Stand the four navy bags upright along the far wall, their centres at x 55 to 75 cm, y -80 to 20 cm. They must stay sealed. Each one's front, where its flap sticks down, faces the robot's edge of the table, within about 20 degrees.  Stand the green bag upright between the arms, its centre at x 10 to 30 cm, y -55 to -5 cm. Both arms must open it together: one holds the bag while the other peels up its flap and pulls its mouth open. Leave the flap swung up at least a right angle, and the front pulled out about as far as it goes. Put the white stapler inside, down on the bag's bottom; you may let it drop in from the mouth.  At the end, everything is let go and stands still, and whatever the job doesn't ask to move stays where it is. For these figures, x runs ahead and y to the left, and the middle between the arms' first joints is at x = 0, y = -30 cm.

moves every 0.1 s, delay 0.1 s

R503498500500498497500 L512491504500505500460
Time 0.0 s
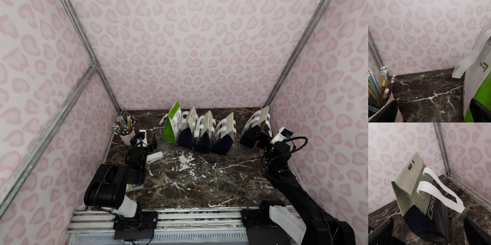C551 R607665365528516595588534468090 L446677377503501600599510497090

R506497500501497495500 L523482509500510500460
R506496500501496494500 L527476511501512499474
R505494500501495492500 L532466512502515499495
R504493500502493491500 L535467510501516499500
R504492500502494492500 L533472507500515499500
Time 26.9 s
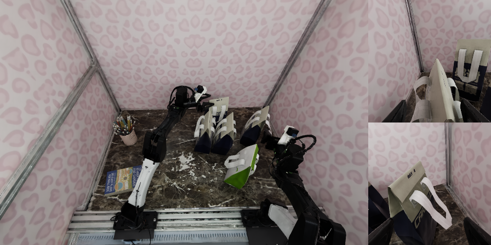C551 R614661365517509598597514482090 L541655418598502519518509402067

L500504500
L500504500
L500504500
L500503500
hold
hold
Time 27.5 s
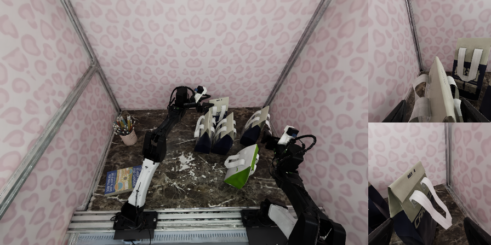C551 R614661365517509598597514482090 L541656418598503518518508402067

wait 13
L495490496
L491482493
L482474490
L475458488503500498500
L465447487505499498500
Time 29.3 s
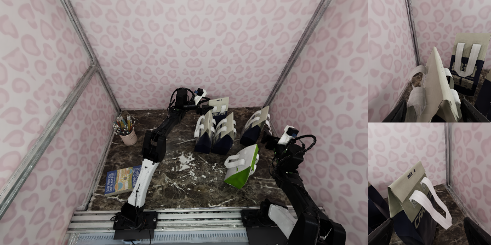C551 R614661365517509598597514482090 L540660417598506517517503402067

L459443487506498498500
L468446484506495500500
L479451480506493501500
L491458477505490503500
L497463477503487504500
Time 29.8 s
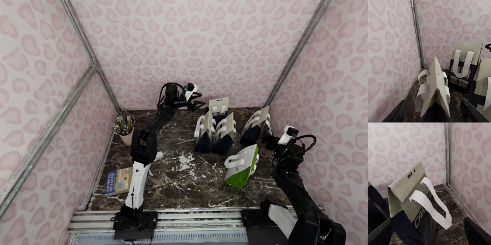C551 R614661365517509598597514482090 L527648413597506523523505403067

L501468477502484505478
L502470477502481505478
L501473476502479505487
L500475477502477505500
L499477476502475504500
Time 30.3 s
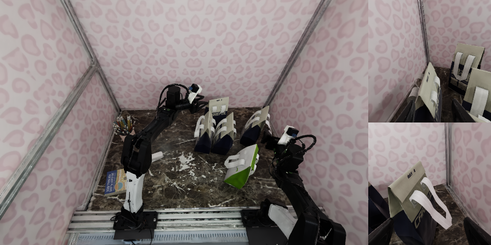C551 R614661365517509598597514482090 L529641402591512538538507408046

L497479475502474504500
L496483473501472503500
L494483473502470502500
L492487471502469501500
L489489471503468499500
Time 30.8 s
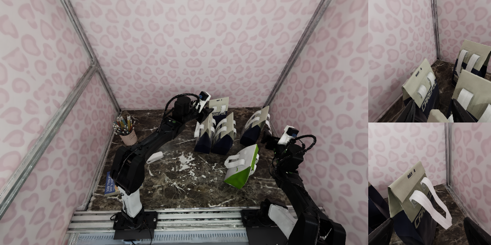C551 R614661365517509598597514482090 L533640388578519560559510420046

L486491471505467498500
L483491472507466496500
L481493472508466495500
L479494473509466494500
L478488484508473493500
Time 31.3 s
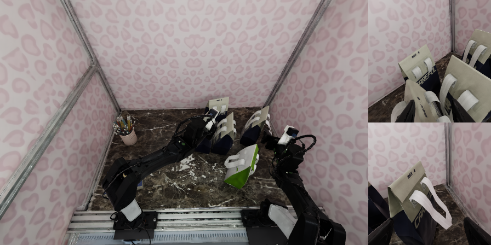C551 R614661365517509598597514482090 L535647372555521581579516441046

L476488486509474492500
L476488485509476492500
L477492482509477492500
L482488485508483493500
L483488490507485492500
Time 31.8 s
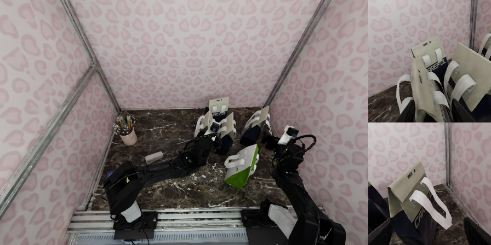C551 R614661365517509598597514482090 L533653363535515592590520462046

L483490495507486493500
L485495494506487495500
L488498494505489496500
L492501494504491497500
L492503496503492499500
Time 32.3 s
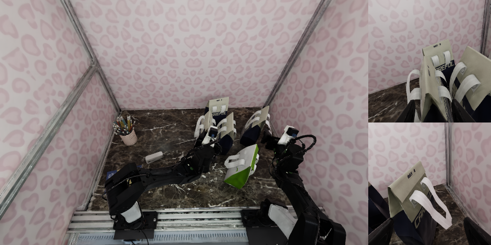C551 R614661365517509598597514482090 L529652360525507597595516475046

L493504496503492499500
L494504496503492500500
L494504496502493500500
L495502497502495500500
L495500499501496500500
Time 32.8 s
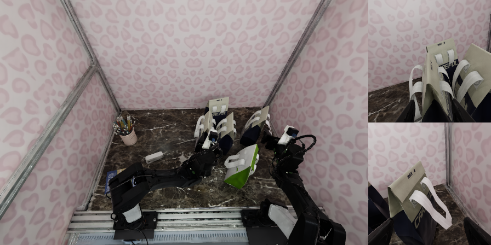C551 R614661365517509598597514482090 L528654358519504598597516481046

L496499500501497500500
L497500500
L497500500
L497501500
L498501499
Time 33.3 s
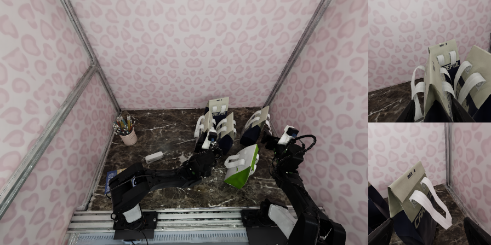C551 R614661365517509598597514482090 L527654358517502598597516483046

hold
hold
hold
hold
hold
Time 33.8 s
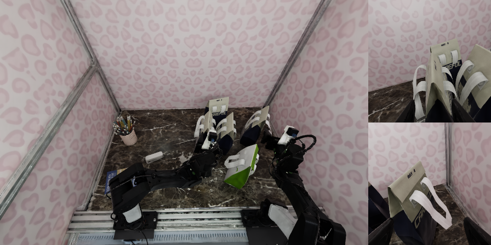C551 R614661365517509598597514482090 L527654358516503599597517484046

L502497512500501500500
L503494524500503500500
L506494532500503500500
L508491536500503499500
L510492524500504499500
L511497518500504499500
L509500516500504499500
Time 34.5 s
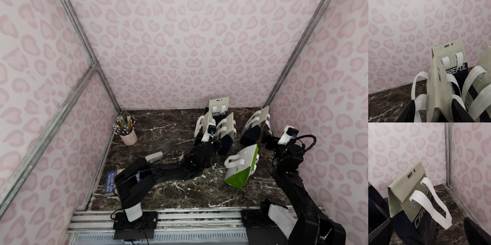C551 R614661365517509598597514482090 L527655368515503599597517484046

L508499514500503499500
L505495510501503498500
L505489506501503497500
L504488505501502497460
L504488505501502497460
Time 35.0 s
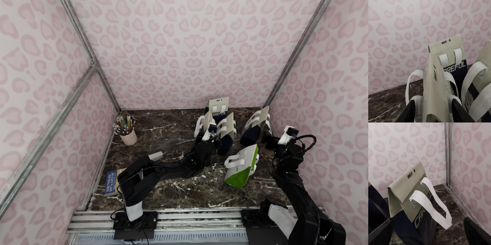C551 R614661365517509598597514482090 L529658371517505598597519482037

L503489505501501497473
L502491504501501497473
L502494502501501498473
L501492501
L501488500
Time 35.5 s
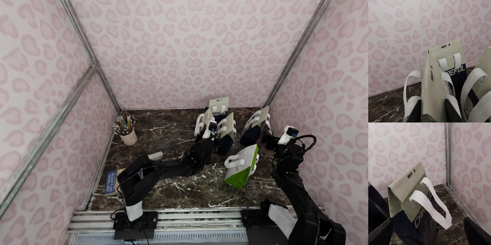C551 R614661365517509598597514482090 L529655372518503598597517481028

L500482500
L499477499
L498480499
L496483498
L495486497
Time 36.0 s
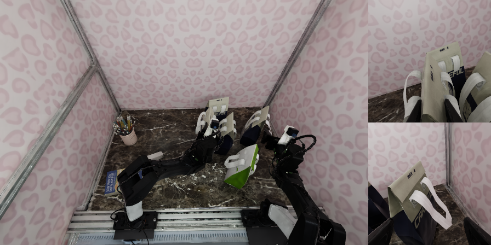C551 R614661365517509598597514482090 L531653373519505598596518481028

L495486497
L494485497502499497490
L494484497502499497490
L495485497502499497490
L496490498
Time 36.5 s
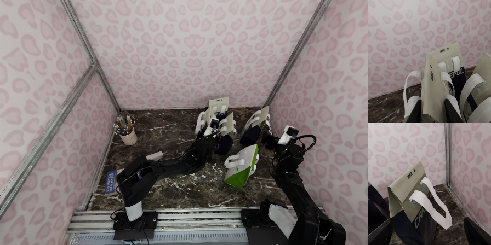C551 R614661365517509598597514482090 L530651372519504598596518481028

L498496499
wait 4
L490501506
L479501512
L470501521
L465502526499503500490
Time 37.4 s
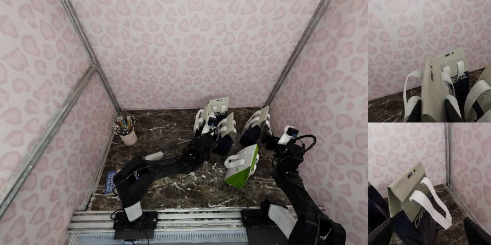C551 R614661365517509598597514482090 L526648374517503599597516483028

L474504522499506501490
L479507522499510501490
L483509523499514502490
L489510518498514502490
L488508521499516501490
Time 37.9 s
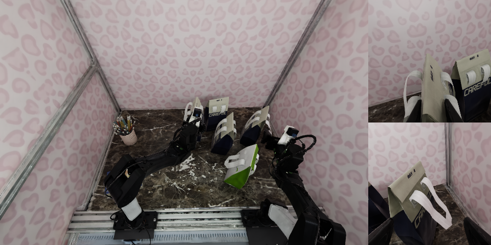C551 R614661365517509598597514482090 L512647387519502598597516481028

L489506522499519501490
L489506526499523501490
L487507529499525501490
L493506529499529501490
L501506530499532501490
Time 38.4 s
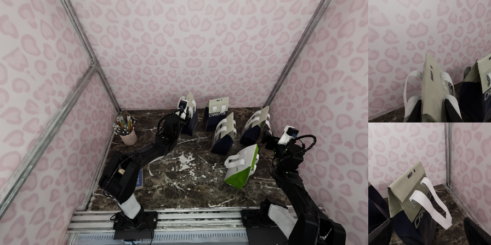C551 R614661365517509598597514482090 L500646399534502594593515466028

L507510529498534502490
L509515526497535502490
L511516520497534502490
L512517516497532502490
L513517512497530502490
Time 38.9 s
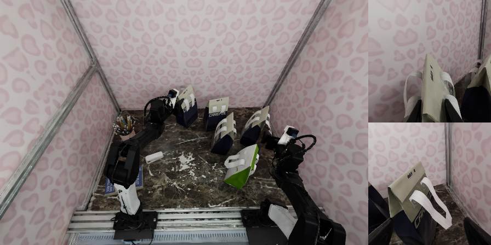C551 R614661365517509598597514482090 L496644413562501579578514439028

L512517510497528502490
L511518508497526502490
L510520507496525502490
L510522507496523502490
L510523506496522502490
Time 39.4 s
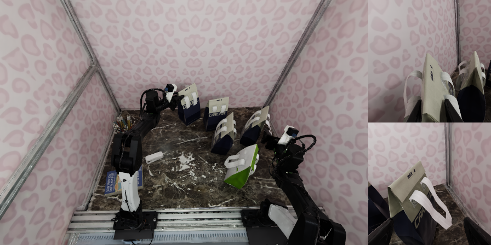C551 R614661365517509598597514482090 L498644420581500558558515420028

L510525505496520502490
L510526504496519502490
L509528504496519502490
L509529504496518502490
L508534504495516502490
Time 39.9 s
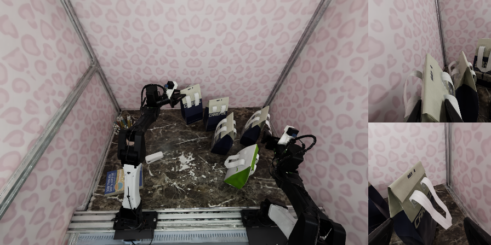C551 R614661365517509598597514482090 L501645423592499538538516409028

L508536502495514502490
L507537501495512502490
L505532500495510502490
L503529500495507501490
L502528500496506501490
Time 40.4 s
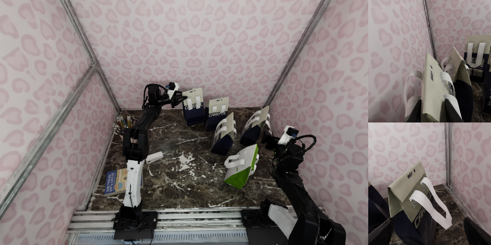C551 R614661365517509598597514482090 L503650424596501528528515405028

L502528501496505501490
L502530502497504501490
L501530502497503501490
L501527501497503501490
L501525501498503501490
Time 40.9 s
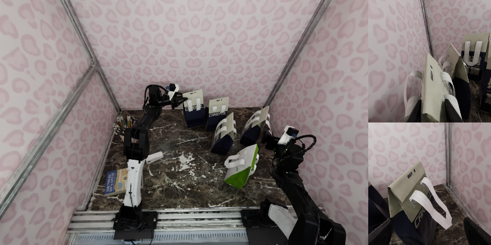C551 R614661365517509598597514482090 L504653424597501526525514404028

L501525501498503501540
L501525501498503501540
L501525501497502501534
L501525502497502501500
L500523502496502501500
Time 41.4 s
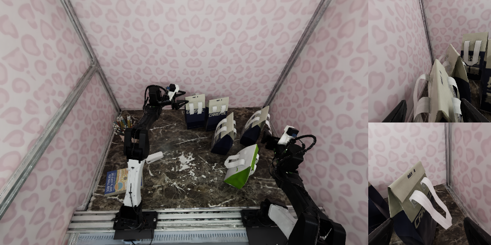C551 R614661365517509598597514482090 L504653424597501525524515404067

L500518501497501500500
L500509500
hold
L499498499
L499498499
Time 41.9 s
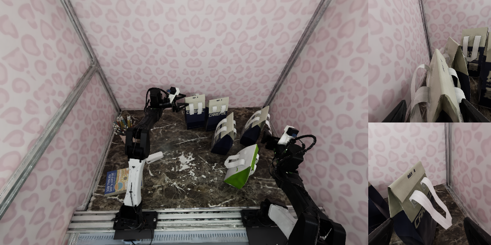C551 R614661365517509598597514482090 L504659424597502523523513404068

hold
L499497499
L499496500
L499496500
L499496500
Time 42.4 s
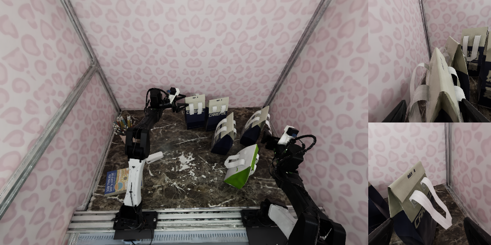C551 R614661365517509598597514482090 L504660424597502523523512403068

L500496499
L500496499
L500496499
L500496499
L500496499
L500496499
L500496500
L500496500
L500495500
L500496500
L500496500
L500496500
L500496500
L500496500
L500496500
L500496500
L500497500
L500498500
hold
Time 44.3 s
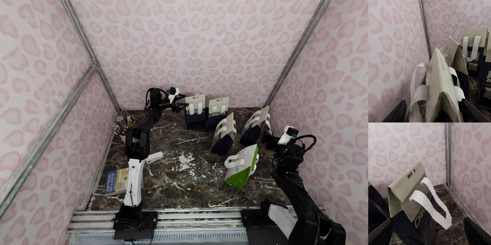C551 R614661365517509598597514482090 L504660424597502523523512403068

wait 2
L495490496
L491482492
L481477490
L473480489
L472486486496500501500
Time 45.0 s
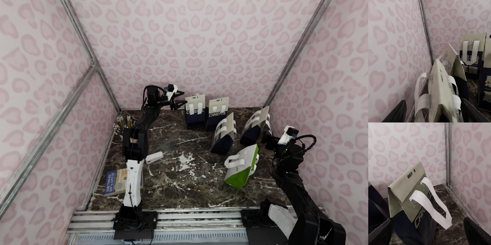C551 R614661365517509598597514482090 L499648422597500525524517405068

L476491483494498502500
L499493479492495502500
L519490476494492502500
L532491478495489502500
L540495481495488502500
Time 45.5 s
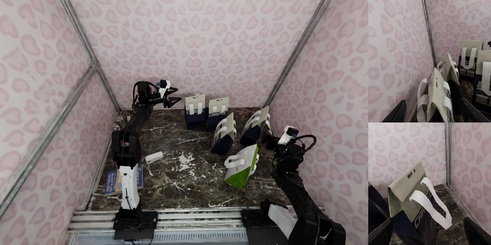C551 R614661365517509598597514482090 L497637413595502532531515406068

L535502487495487502500
L531508491494485502478
L529511492493483502478
L531510490493482502487
L522510494494486501500
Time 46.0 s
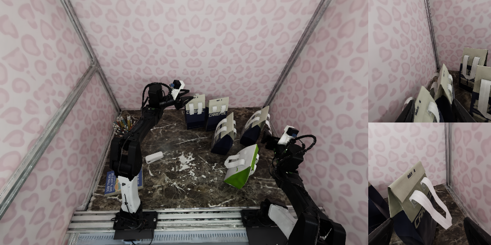C551 R614661365517509598597514482090 L512632404590503544543515411046

L523510493495486501500
L524512492495485501500
L525515491494484501500
L530512485495483501500
L530511483496482500500
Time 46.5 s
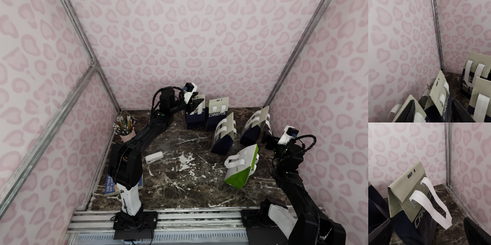C551 R614661365517509598597514482090 L522630397584504554553514417046

L522513488496483500500
L521515489496482500500
L522515488496480500500
L517515491497483500500
L519515486498483500500
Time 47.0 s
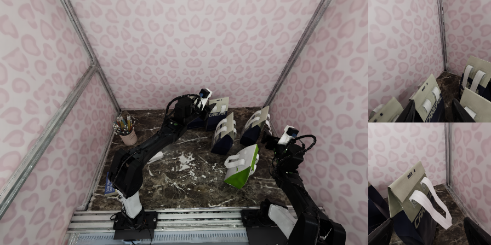C551 R614661365517509598597514482090 L535629388574506567566513426046

L518516484498481500500
L513516488499483500500
L515517484499482499500
L516519482499481499500
L512519485499482499500
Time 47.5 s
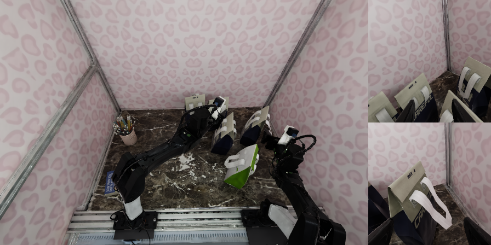C551 R614661365517509598597514482090 L545631378563506578577513437046

L514525482499482499500
L514533482499481499500
L514538484498481500500
L516547482498481501500
L514553481498481502500
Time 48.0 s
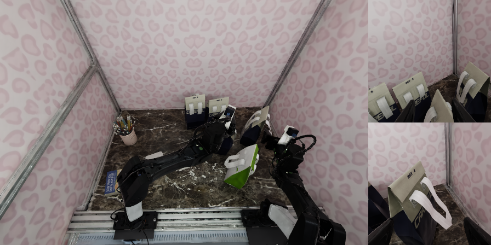C551 R614661365517509598597514482090 L552632366547502588588510453046

L512554480498481502500
L508547486498484502500
L503544490498486502500
L500542494499487502500
L501544494499489502500
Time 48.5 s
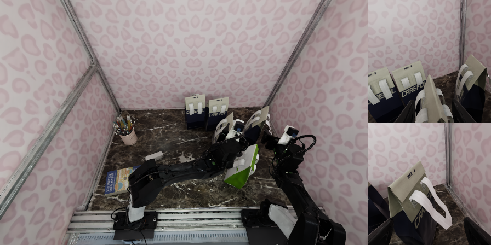C551 R614661365517509598597514482090 L555639359534501594593510466046

L503546495498491503500
L505544492498493504500
L505540493498494504500
L504538494498495504500
L505539495498496504500
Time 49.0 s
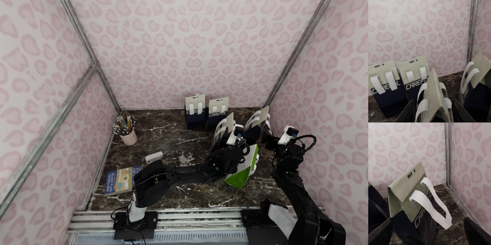C551 R614661365517509598597514482090 L555644357525500597596508475046

L505540495498496505500
L506541494498496505500
L506539495498497505500
L505536497498498506500
L505534498498499506500
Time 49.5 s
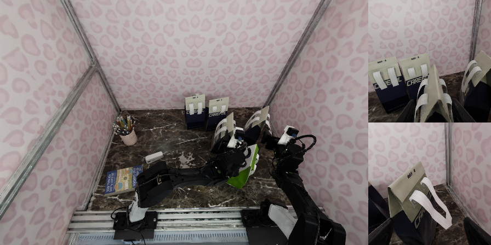C551 R614661365517509598597514482090 L555646355522500598597507478046

L505533499498499506500
L505533499498499506500
L505533499498499506500
L505530498498500506500
L503519498498500504500
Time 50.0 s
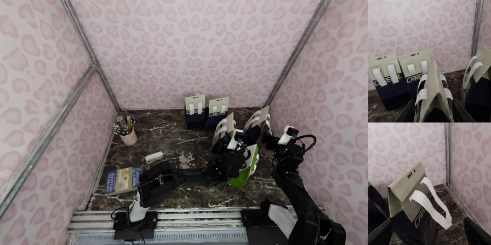C551 R614661365517509598597514482090 L556653355521502598597511479046

L501505499
L500497500
L500497500
L500497500
L500497500
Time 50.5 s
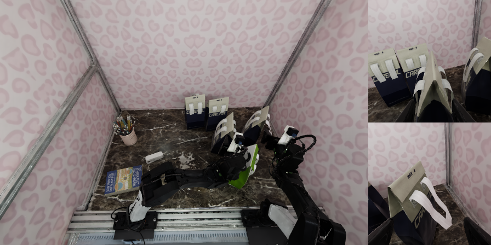C551 R614661365517509598597514482090 L556655355521503598597511479046

L500497500
L500497500
L500496500
L500496500
L500496500
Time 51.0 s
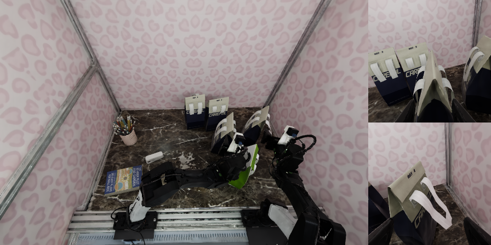C551 R614661365517509598597514482090 L556656355521503598597512479046

L500495500
L500495500
L500496500
L500497500
L500498500
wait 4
L503495512
L506491524
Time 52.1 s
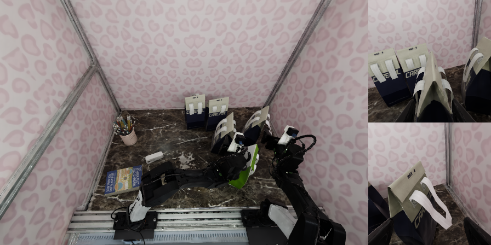C551 R614661365517509598597514482090 L556655355521503598597512479046

L508494533
L509507537
L509523528498501506500
L512532521498502507500
L511530517498503506500
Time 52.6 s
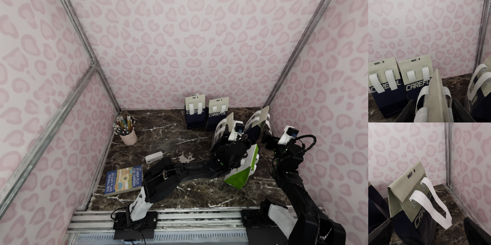C551 R614661365517509598597514482090 L557648365518500598598507482046

L510523514499503504500
L508518510499503504500
L505514508499502503500
L505513506499502503460
L505515505499502503460
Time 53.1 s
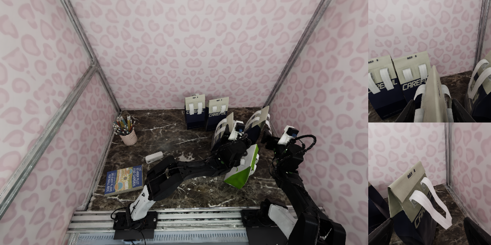C551 R614661365517509598597514482090 L559651368519501598598509481036

L504516505499501504474
L504515505499501503484
L503515505499501503484
L501514504499501503484
L500509503498500503490
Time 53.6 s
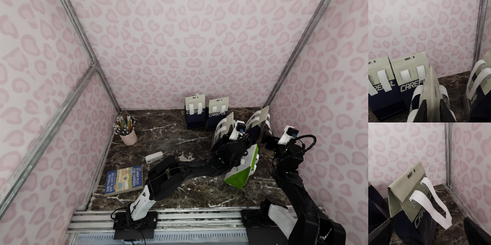C551 R614661365517509598597514482090 L560651368520501598597509480017

L500504502498500503490
L500497501498499503490
L499490501498499503490
L499491500498499503490
L498492498
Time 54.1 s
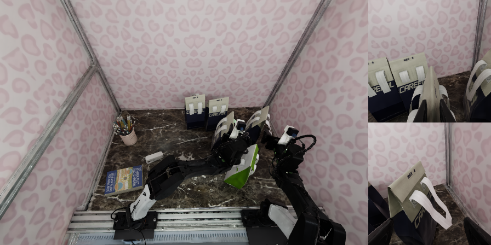C551 R614661365517509598597514482090 L561651369521502598597509479017

L497493497
L497493496
L497493496
L497493496
L498493496
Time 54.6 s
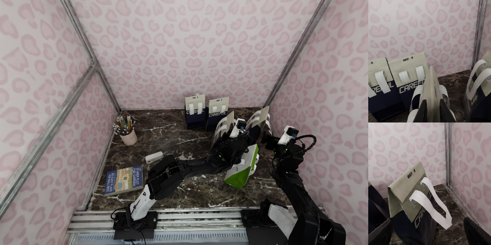C551 R614661365517509598597514482090 L561651370521503598597510478017

L497493497
L496493498
L495494499
L495494499
L496494500
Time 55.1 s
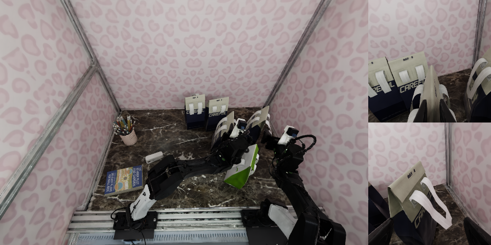C551 R614661365517509598597514482090 L560651370521504598597512479017

L497494500
L498494500
L499494499
L500494499
L501494499501501497490
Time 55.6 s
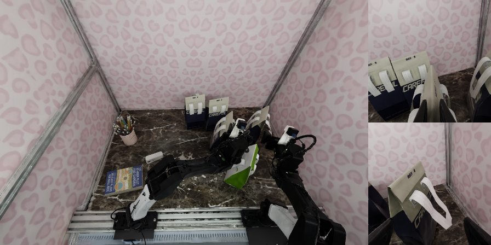C551 R614661365517509598597514482090 L559651370519505598597514481017

L501495500501501497490
L501495500501501497490
L501496499501501497490
L502497499501501497490
L502497499
